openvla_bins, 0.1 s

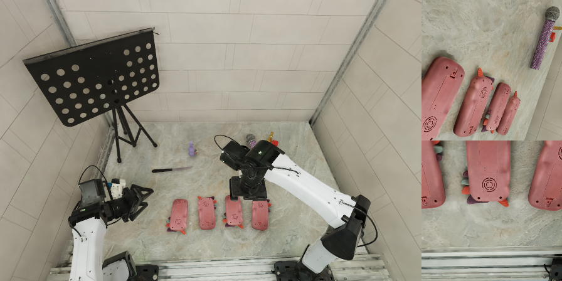R 112 192 717, -3 63 77, 100 1 4, 59. L -228 206 767, 60 -6 79, 43 -82 -39, 60. Camera 902, 3 -63 -78

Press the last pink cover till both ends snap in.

done
